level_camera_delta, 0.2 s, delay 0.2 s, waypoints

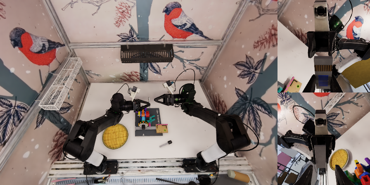R 102 598 433, -100 1 -5, -3 74 67, 34. L 47 608 410, 100 -1 7, 4 -73 -69, 24. Camera 883, -1 77 64, 100 1 0

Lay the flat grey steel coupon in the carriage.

R502497495502499500499 L500499499500501500476
